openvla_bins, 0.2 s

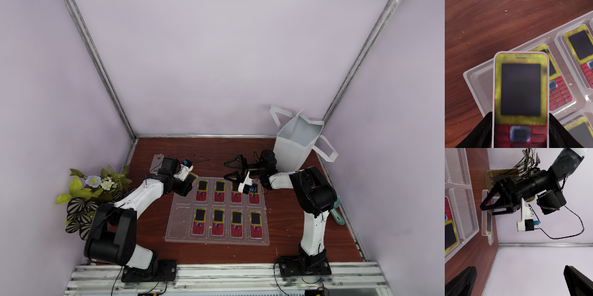R 20 105 860, -99 8 -7, 0 -66 -75, 94. L -176 179 908, 27 24 93, 87 35 -34, 55. Camera 903, 3 -65 -76

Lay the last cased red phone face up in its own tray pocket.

128 128 128 129 128 129 255 126 132 135 131 110 105 41
